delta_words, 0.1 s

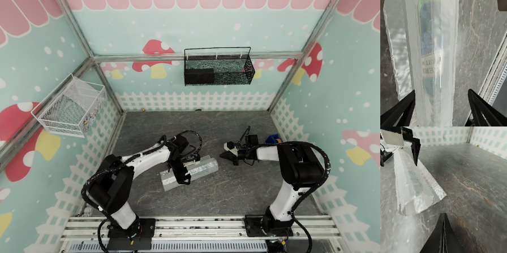R 184 755 398, -89 42 16, 18 2 98, 0. L -28 741 279, 34 93 -16, 35 -28 -90, 91. Camera 796, 0 77 63, 100 0 0

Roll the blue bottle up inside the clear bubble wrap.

R right 0 tipaway 0 L right 21 up 28 away 9 tipaway 21 ccw 1 tipleft 2 open 1
